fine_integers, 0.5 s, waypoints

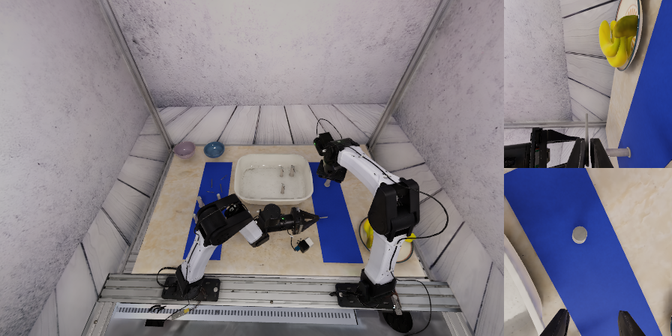R 410 -237 149, 28 -28 -92, -44 -89 14, 37. L 231 -145 123, 17 -99 -1, -1 1 -100, 4. Camera -157 50 862, 65 6 -76, 4 -100 -4
40990,-23704,14945,28143,-6211,4989,3740,23117,-14512,12296,-1868,21493,-21261,363

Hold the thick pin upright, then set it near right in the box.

46660,-25950,11594,24827,-12715,5741,3838,23117,-14512,12291,-1873,21504,-21254,0
